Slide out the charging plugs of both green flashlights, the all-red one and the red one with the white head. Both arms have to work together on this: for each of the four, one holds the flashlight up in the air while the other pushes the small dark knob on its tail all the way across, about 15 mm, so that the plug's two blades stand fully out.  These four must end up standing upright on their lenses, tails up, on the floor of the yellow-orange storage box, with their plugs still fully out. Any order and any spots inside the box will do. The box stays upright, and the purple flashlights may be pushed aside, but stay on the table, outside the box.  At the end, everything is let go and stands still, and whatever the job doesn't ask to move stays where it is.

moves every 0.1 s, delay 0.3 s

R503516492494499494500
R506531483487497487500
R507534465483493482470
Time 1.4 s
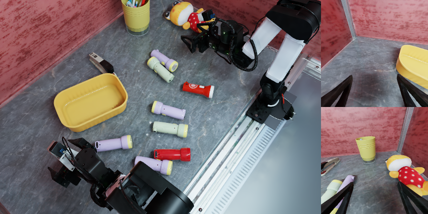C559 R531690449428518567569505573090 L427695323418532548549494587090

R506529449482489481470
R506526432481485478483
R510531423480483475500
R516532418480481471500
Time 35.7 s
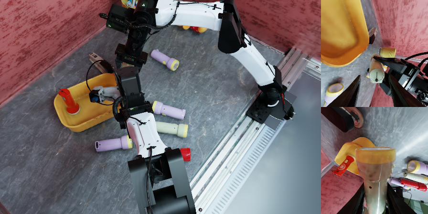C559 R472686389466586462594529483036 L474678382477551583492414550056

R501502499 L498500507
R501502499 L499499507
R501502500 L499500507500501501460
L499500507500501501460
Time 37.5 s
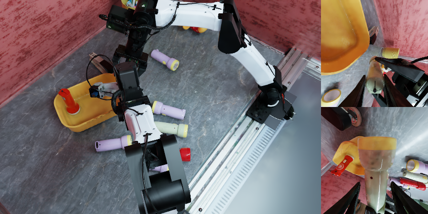C559 R473686388468586461595528483061 L474681386478553582493416553035

R503490509502501502500 L500494501
R505477518507499508500 L499495501
R507463526513498513500 L499495501
R516459518523489518500 L499502491492504505490
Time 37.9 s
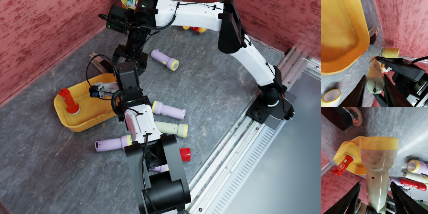C559 R472686388467586462594529483061 L474681386478553582493416553035

R522461506531482521500 L498509480481508511490
R527478489537474519500 L488495471472513519490
R524491475540468518500 L477480463466516524490
R518507467541464516500 L463467456461519527490
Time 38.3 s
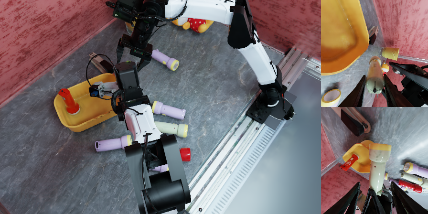C559 R477678393460586470591539490061 L474681386478554581496417555035

R516516466541464515500 L457465449456522527490
R514521466541464514500 L456485445450524523490
R513521463541463515500 L457512444444525517490
R514522459539463515500 L460543450443522509490
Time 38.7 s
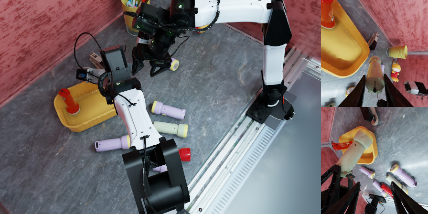C559 R489676381455588484581547534061 L465669382474566570522433571035

R516524456536463514500 L464556454447519502490
R517525459531467512500 L476551461458515498490
R517524461526471510500 L485540468469511497490
R511516473519479508500 L497527473479507497490
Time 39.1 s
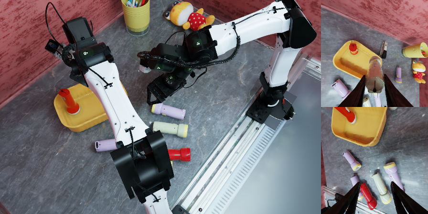C559 R500688365453588496554533578061 L447660375468581549547469583035

R505508482514486507500 L503518479485504497490
R496499494509493507500 L504514482489502497490
R494497501506497506500 L502512485491501498490
R494497504504499505500 L502513486491500498490
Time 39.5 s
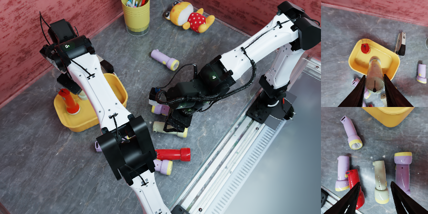C559 R509698351450587499524514596061 L441669370472591531555488583035

R496498503503500504500 L501513486491500498490
R496497503503500503500 L501512488492500498490
R496496502502500503500 L500510491495500498490
R497497501502500503500 L500505495
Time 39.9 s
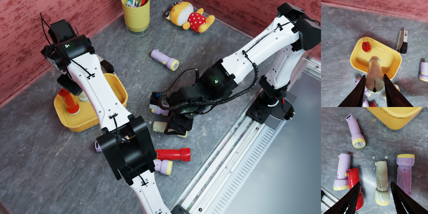C559 R509698350448585501520511597061 L441669369473592529556491582035

R498497501 L500501498
hold
hold
hold
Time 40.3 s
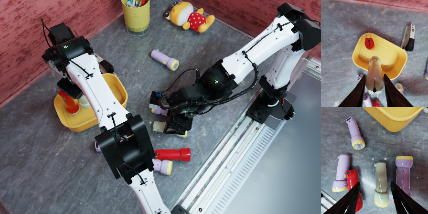C559 R508698350446584502520510598061 L441672366475594524556494583035

hold
hold
hold
hold
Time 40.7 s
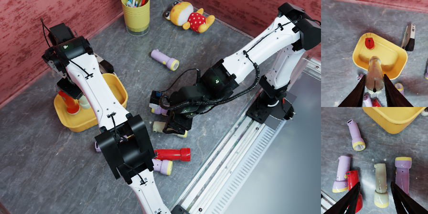C559 R508697351445583503520509598061 L441672366475594523556495583035

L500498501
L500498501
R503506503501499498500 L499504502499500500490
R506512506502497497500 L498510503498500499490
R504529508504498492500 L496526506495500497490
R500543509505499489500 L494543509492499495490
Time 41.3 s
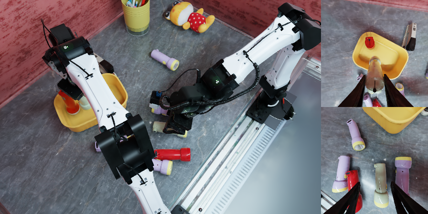C559 R508697351445584503520509598061 L441673366475594523556495583035

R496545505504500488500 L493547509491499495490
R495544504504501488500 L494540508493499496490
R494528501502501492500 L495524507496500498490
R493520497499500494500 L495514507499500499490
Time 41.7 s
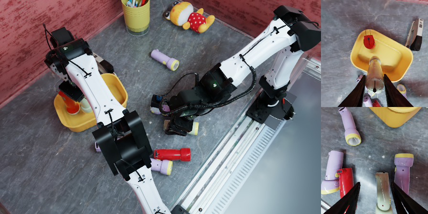C559 R510705352450587506518504598061 L441681367478596518556497583035

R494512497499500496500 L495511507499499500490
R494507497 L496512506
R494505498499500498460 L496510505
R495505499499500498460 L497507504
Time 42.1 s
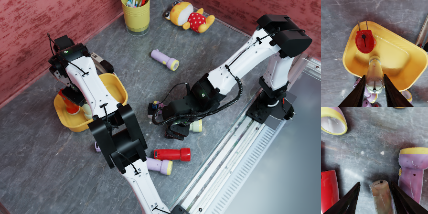C559 R510714354458590510519498598061 L440689368482598512556500583035

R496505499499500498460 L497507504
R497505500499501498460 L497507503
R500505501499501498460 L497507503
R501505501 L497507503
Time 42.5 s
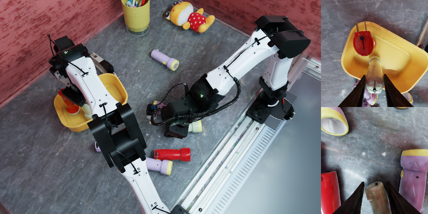C559 R509714353458590509518499598044 L440691369482598512556500583035

R502505501 L498507502
R502505501 L499507501
R507499497499496498490 L500506500498500499518
R512493492497491498490 L501506500498500499518
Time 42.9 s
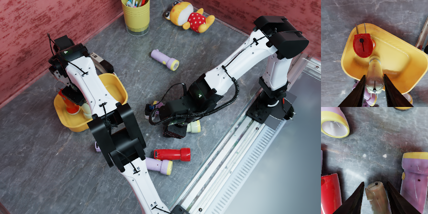C559 R508714353458590508519499598044 L439691369481597512556500583035

R514476488491478497490 L502499501501501499517
R516459484486467497490 L503485502504503500500
R497442493480456500490 L507457510513511502500
R477431500476449504490 L511437517521519503500
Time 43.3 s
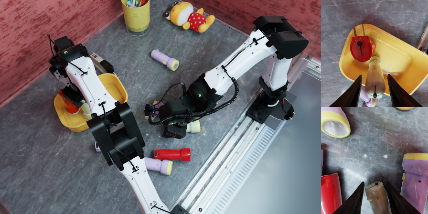C559 R508714352459591506515501599044 L439693370482598511556501583051

R463432505472445510490 L520425514528532503500
R465439505471441515490 L528421507532542502500
R475458505470442518490 L535433500534550502500
R479467508468446520490 L538447500534555502500
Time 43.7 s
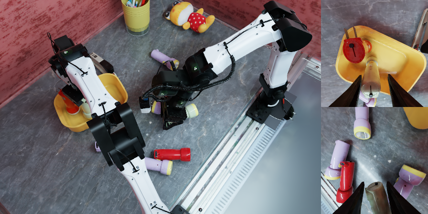C559 R503700355464590476483519597044 L440690372484597519563496578052

R479476513468457523490 L543463498536557503465
R476481516469467524490 L547470498538559504465
R485486509475477519490 L549474492541556505481
R491488501480484515490 L549472490544552505500
